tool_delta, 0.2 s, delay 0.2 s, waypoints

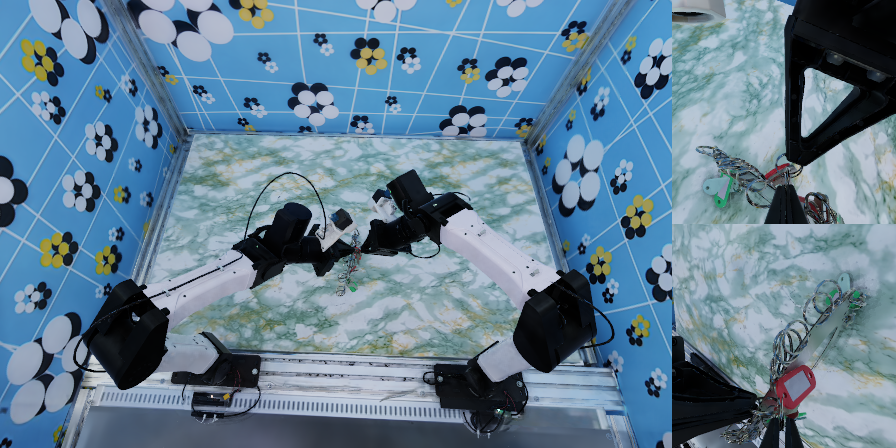R 64 757 368, -60 80 4, 79 59 16, 4. L 22 760 365, 82 53 23, 35 -14 -92, 1. Camera 918, -1 87 50, 100 1 0

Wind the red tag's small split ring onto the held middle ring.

R502499499500501500496 L500500500500500501499
